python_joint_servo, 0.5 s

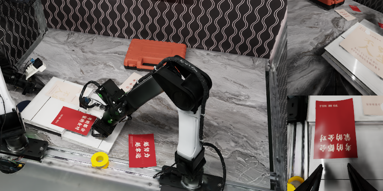R joints 66 95 43 -3 -11 -14, 126 53 42, 6 58 -81, 99 -12 -1, 58. L joints 35 116 56 -46 54 96, 292 344 25, 33 -76 -57, -84 -51 19, 0. Camera -569 -286 938, 70 17 -70, 23 -97 0
right.servo_j([1.155, 1.663, 0.752, -0.061, -0.184, -0.241])
right.gripper.move(0.058)
left.servo_j([0.611, 2.027, 0.978, -0.801, 0.938, 1.675])
left.gripper.move(0.000)

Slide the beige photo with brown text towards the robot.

right.servo_j([1.164, 1.701, 0.786, -0.054, -0.179, -0.233])
right.gripper.move(0.056)
